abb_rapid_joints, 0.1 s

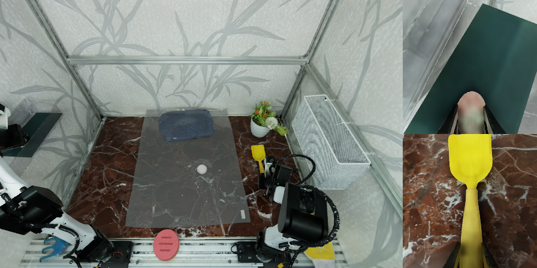R joints -19 86 22 18 -14 -14, 319 -372 24, 70 0 -71, 0 -100 -1, 25. L joints 48 97 125 -85 15 21, 281 549 362, 54 20 -82, 38 -93 2, 28. Camera -121 -71 885, 63 1 -77, 0 -100 0
T_ROB_R: MoveAbsJ [-19.0,86.0,21.9,17.7,-13.5,-13.7], vmax, fine, tool0;
T_ROB_R: g_MoveTo 24.6;
T_ROB_L: MoveAbsJ [48.4,97.3,125.1,-84.8,14.9,20.7], vmax, fine, tool0;
T_ROB_L: g_MoveTo 27.9;

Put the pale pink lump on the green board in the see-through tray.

T_ROB_R: MoveAbsJ [-19.0,85.9,21.9,18.0,-13.9,-13.6], vmax, fine, tool0;
T_ROB_R: g_MoveTo 20.1;
T_ROB_L: MoveAbsJ [48.3,96.9,124.2,-84.7,14.5,20.7], vmax, fine, tool0;
T_ROB_L: g_MoveTo 23.5;
